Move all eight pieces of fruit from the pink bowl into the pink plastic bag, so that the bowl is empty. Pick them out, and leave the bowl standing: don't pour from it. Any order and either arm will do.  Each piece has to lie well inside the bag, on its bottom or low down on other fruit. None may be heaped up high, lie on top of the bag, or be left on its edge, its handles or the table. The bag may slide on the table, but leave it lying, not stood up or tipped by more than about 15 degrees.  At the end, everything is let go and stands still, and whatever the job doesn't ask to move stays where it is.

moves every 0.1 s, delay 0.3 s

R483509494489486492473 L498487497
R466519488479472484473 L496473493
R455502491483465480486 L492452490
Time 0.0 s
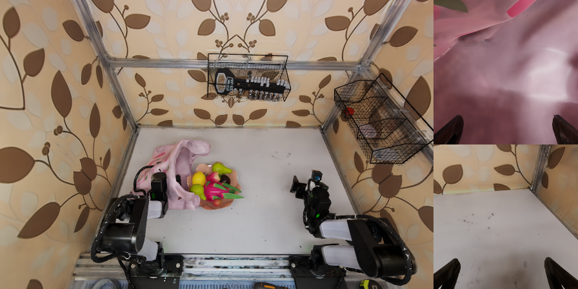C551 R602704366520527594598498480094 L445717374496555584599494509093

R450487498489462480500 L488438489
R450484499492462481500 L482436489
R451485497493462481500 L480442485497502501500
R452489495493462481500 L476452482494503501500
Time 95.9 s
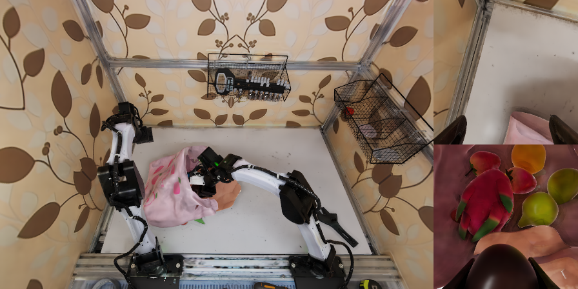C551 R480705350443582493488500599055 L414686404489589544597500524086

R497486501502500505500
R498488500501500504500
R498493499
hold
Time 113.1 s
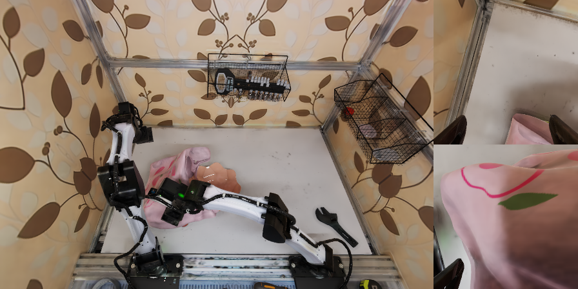C551 R457702329455588517529496596086 L414686404489589544597500524086

R522507495482552497500
R523515494481552495500
R519525495481551495500
R514533495481550496500
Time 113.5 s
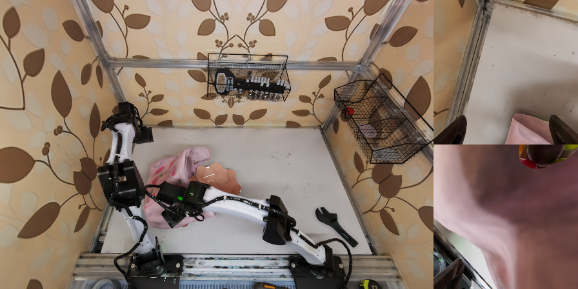C551 R463702326466592519568510572086 L414686404489589544597500524086

R511538497486535495500
R509538499492521494500
R508533501496510494500
R505527502498506495500
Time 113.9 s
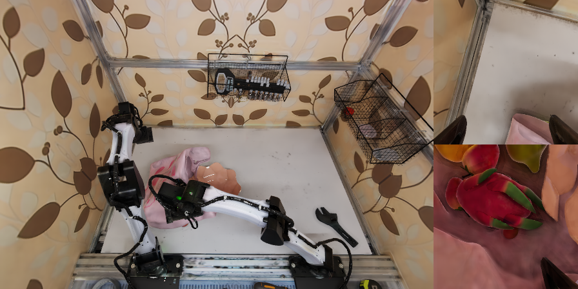C551 R468702324474595515594521527086 L414686404489589544597500524086

R502520503499504496500
R501516504500503497500
R502516503500503497500
R502516503500503497500
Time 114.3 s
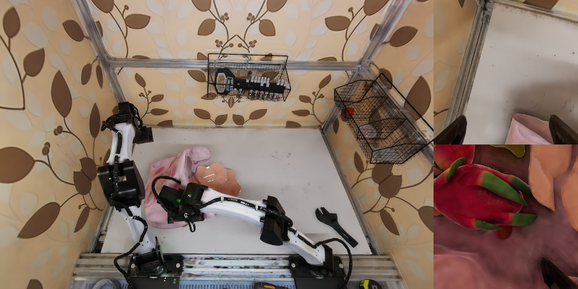C551 R470707323479597513597519515086 L414686404489589544597500524086

R502516503500502497500
R503514503500501496500
R503510503500501497500
R502503502
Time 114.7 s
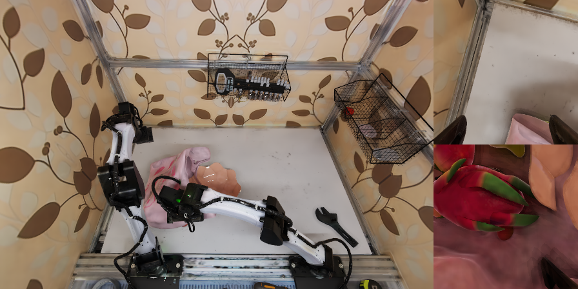C551 R469708323479597513597520514086 L414686404489589544597500524086

R502496502
R501494501
R501494501
R501494501
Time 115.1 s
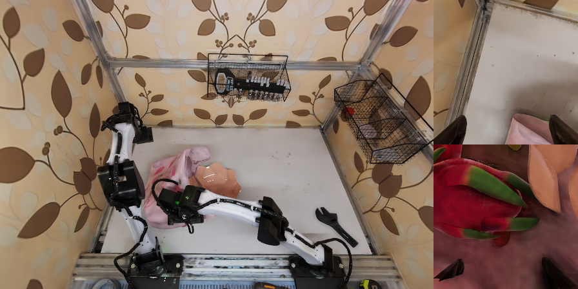C551 R469712323482598512598517513086 L414686404489589544597500524086

R500494501
R499494501
R499494501
R499495501
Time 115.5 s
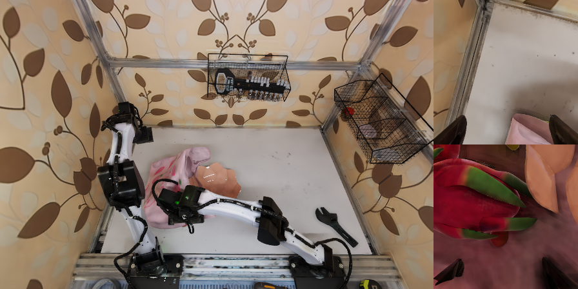C551 R470712323483598513598516513086 L414686404489589544597500524086

R499496500
R499496500
R499496500
R499496500
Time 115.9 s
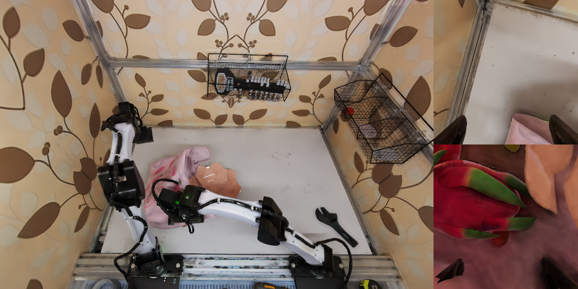C551 R470712323483598513598516513086 L414686404489589544597500524086

R499497500
R495507504502493500495
R491518509504487499495
R488527508503487499492
R488538507502491498492
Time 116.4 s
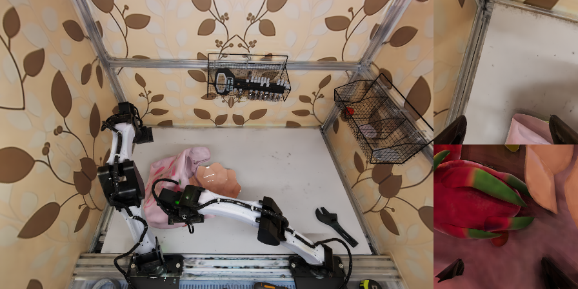C551 R470712323482598513598516513086 L414686404489589544597500524086

R491545505501496497492
R493547503500499497492
R498540502499499496492
R503537500498499494492
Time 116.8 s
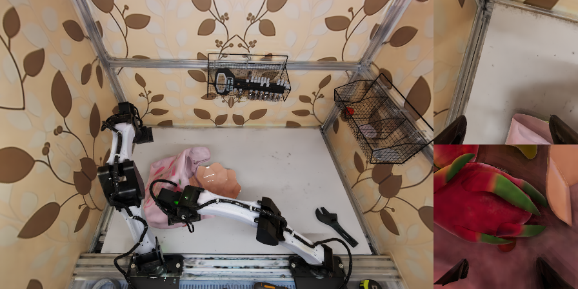C551 R467714324479597514596517522074 L414686404489589544597500524086

R505533499498499494492
R505530499498499494492
R504525499499499495492
R504524499499499495492
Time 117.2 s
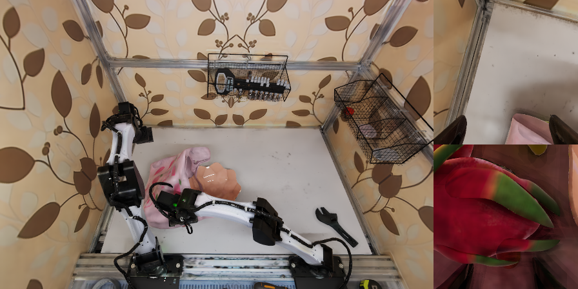C551 R465719325480597514596517522062 L414686404489589544597500524086

R504524499499499495492
R504524499499499495492
R504521499499499496492
R502513499499499498492
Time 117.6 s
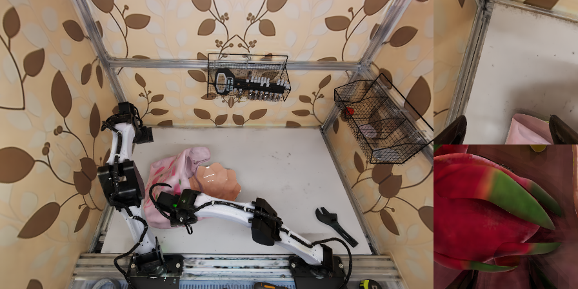C551 R466721325481597514596516522050 L414686404489589544597500524086

R501504500500499500492
R500501500500500500492
R501501500500500500492
R501500500499500500492
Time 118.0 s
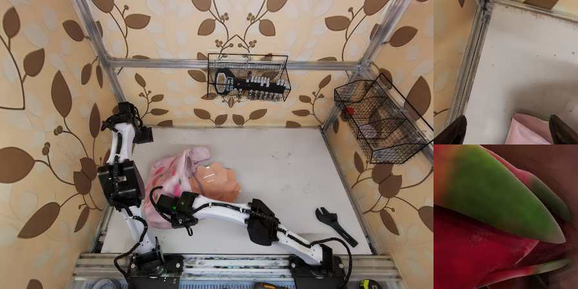C551 R467726324484598513597512523040 L414686404489589544597500524086

R501500500499500500495
R501500500500500500506
R511487496498500496500
R521474493497500492500
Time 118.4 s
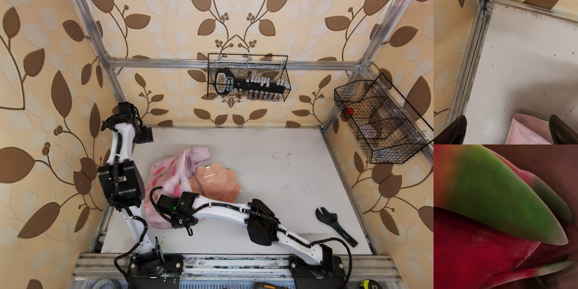C551 R466726324484598513596512523038 L414686404489589544597500524086

R509450498499498502500
R492428505502497514500
R477417521506496528500
R466408535508496538500
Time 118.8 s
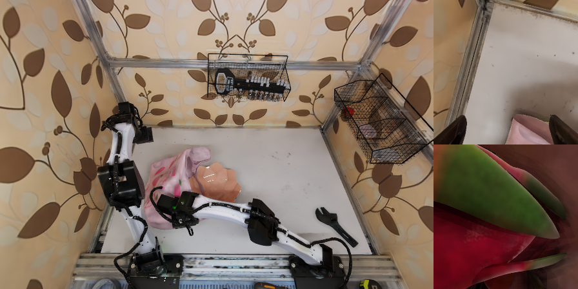C551 R468725324487598512597510523037 L414686404489589544597500524086

R471429542506497533500
R475453543505497526500
R484481532502499514500
R491496521500500506500
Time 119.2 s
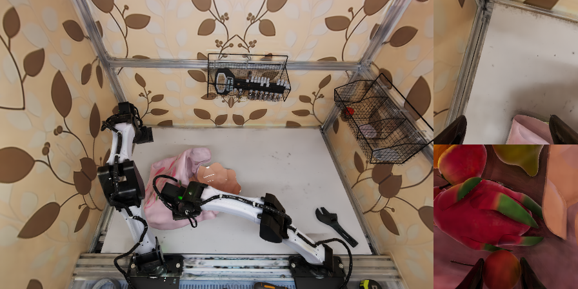C551 R466708330470594516593525526037 L414686404489589544597500524086

R491496510500500505500
R490495504500499504500
R491494499500498504500
R490493499500498504500
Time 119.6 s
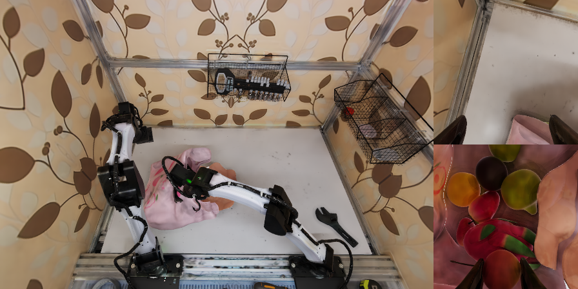C551 R465703342460589519590536524037 L414686404489589544597500524086

R490493498500498504500
R490492498499499504500
R492493499500499504500
R494494499500499503500
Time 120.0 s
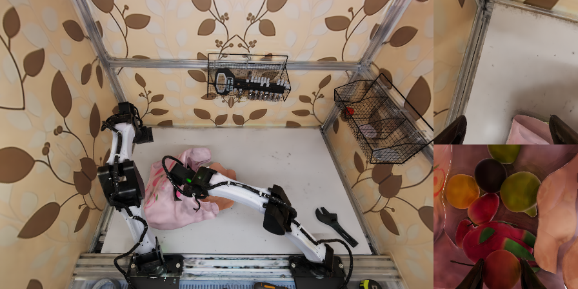C551 R464704343459589519590536524037 L414686404489589544597500524086

R497497499
R498497499
R498497500
R499497500
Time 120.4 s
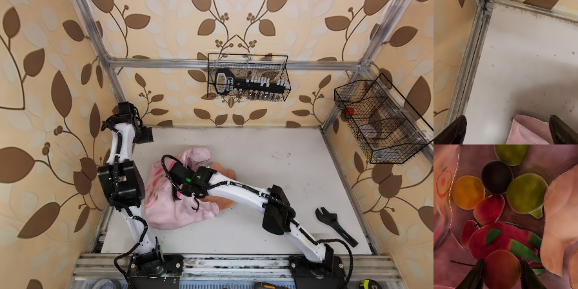C551 R462703343457588519589538525037 L414686404489589544597500524086

hold
hold
hold
R491494503509484502500
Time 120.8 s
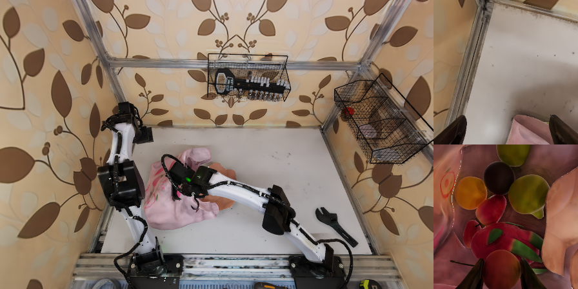C551 R462702343456588519589539525037 L414686404489589544597500524086

R481487507518468505500
R478486510522462507500
R479487511522463508500
R484492511522465507500
R489496511522466506500
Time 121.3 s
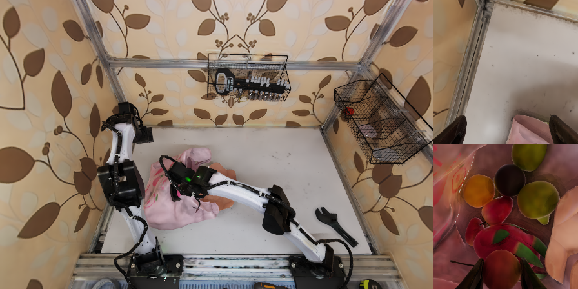C551 R459700343452586518582538542037 L414686404489589544597500524086

R492497510521466505500
R491492508521465507500
R491490507521465507500
R493495506520465507500
